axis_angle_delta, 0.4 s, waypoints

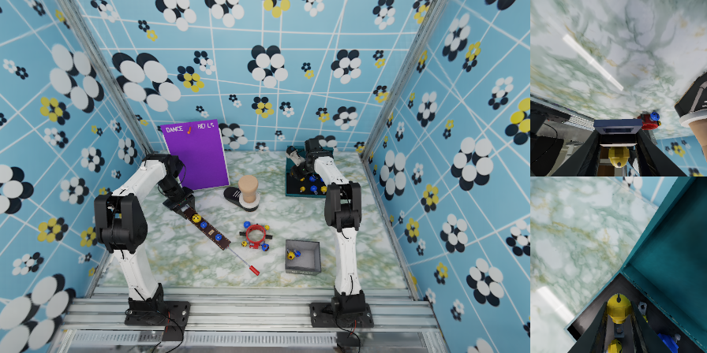R 572 -185 62, 41 38 -83, 65 -76 -2, 29. L 322 247 115, -23 -28 -93, 79 -62 -1, 40. Camera -110 -53 880, 63 1 -78, 1 -100 0

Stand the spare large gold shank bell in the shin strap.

right position: -12.1 -2.8 1.2; rotation: -0.01 -0.07 1.00 27.2; gripper: 0.0
left gripper: 0.0
